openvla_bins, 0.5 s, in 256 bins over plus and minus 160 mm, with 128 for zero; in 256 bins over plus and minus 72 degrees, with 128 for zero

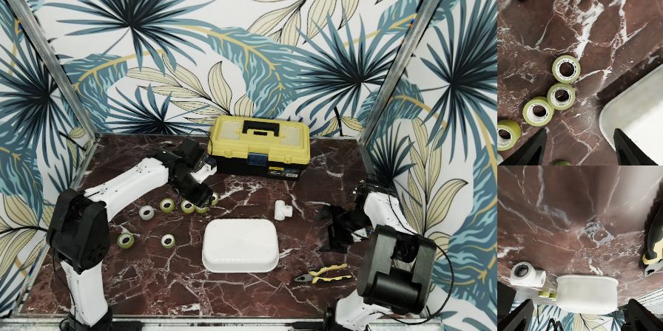R 221 210 861, -52 48 71, -3 82 -57, 89. L -154 106 908, 23 47 85, 82 38 -43, 69. Camera 883, 3 -62 -78

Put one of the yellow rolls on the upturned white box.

128 128 127 128 128 128 255 130 140 164 126 129 132 198
